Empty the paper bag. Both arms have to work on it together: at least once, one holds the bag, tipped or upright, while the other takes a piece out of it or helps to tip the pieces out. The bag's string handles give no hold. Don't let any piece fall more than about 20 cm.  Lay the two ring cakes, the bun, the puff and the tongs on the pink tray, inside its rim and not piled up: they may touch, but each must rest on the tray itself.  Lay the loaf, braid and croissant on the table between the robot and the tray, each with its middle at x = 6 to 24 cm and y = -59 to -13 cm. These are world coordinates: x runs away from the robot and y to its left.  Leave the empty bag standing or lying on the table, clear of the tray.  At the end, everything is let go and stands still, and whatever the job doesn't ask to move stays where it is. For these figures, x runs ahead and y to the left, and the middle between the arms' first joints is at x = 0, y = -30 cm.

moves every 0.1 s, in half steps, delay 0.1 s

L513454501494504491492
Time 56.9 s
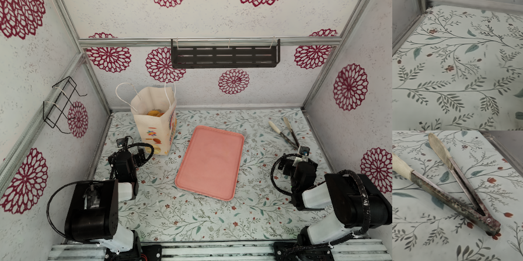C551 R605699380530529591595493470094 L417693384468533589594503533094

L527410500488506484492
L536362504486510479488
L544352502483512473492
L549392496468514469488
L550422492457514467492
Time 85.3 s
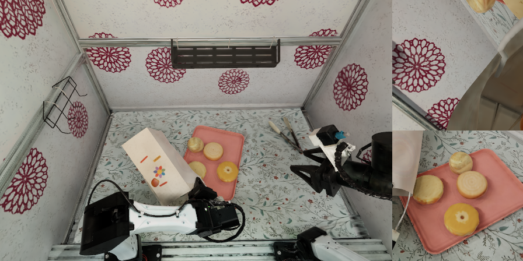C551 R561616324443553563572495569056 L495678342485526595439574470004

R504494501 L417512498522488571497
L418510500517490570497
L416506502512492565497
R496500499 L421504505509494564497
R496500499 L427504506508496564497
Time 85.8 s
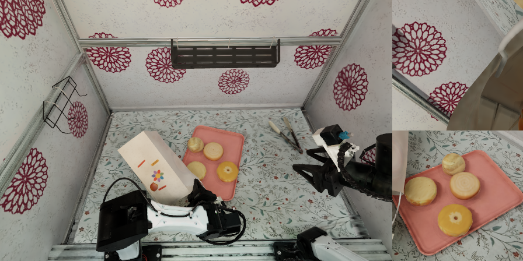C551 R562616325444552565573494568056 L494679341480520596439574472004

L429504505508496564497
L429504505508496564497
L433502504507496562497
L435500506505498561497
L437500505504498559497
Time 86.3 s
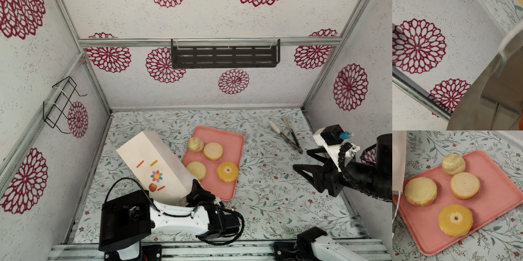C551 R562615324444552565574495567056 L492680341479519596437572472004

L439498505506498558497
L449492502505498552497
L465484500505502544497
L477476497505504536497
L483470498507504529497
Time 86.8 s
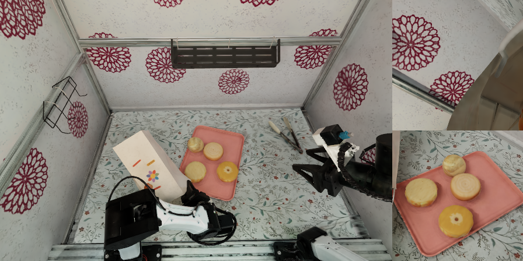C551 R562615325444552565573495568056 L486684342473517595429563469004

L492466500508504525497
L496466501508506523497
L502468501509506518497
L504472501508506515497
L504478501507504511497
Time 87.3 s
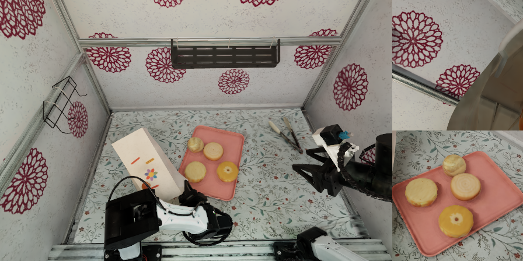C551 R562615325444552565573495568056 L484682342473514595424557470004

L502488500503502505497
L502496500
hold
L502504500
L502506500
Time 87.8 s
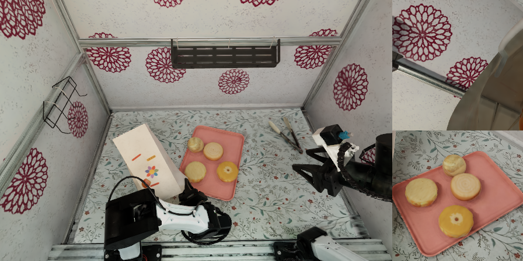C551 R562615325444552565573495568056 L484679342473510596421554472004

L500506500
L500506500
L500504500
L500504500
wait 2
R480520503503498503500 L496496509492500494497
R458542506508494506500 L490488519485500489497
R448554513512496507500 L483480525478500485497
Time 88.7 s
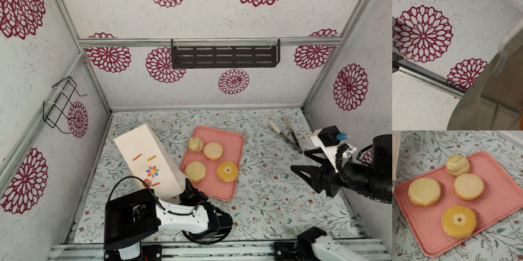C551 R559618324441552562570495571056 L484679342474511596421555472004

R452542530517508512505 L489480530473500484497
R453530543523514517505 L497490532470504487497
R451526545524514521500 L499498531468506487497
R451524543524512521500 L499498531469506485497
R446520538524510523500 L499494531470506480497
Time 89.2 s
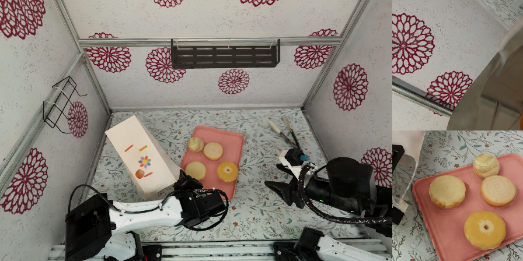C551 R547635324435549558564494577060 L480674348472526592428558462004

R443518535524508523500 L504490532472506478497
R442518531524506523505 L509482535475508473497
R442516533525506525506 L511478536476508471497
R442516531523504525500 L511480536476508469497
R439514527523502525500 L513480538476508469497
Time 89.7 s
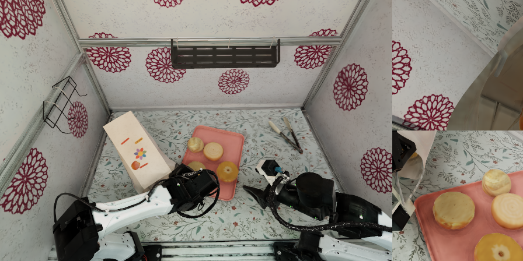C551 R535648327431540560562491578065 L475673354472544586433555450004

R436514524523502525500 L513482536478508468497
R432514523522500523500 L513486536478510468497
R432518523522500521500 L513486536478510468497
R432514523524500521500 L513482538478510468497
R433510519524500523500 L518480539480510468497
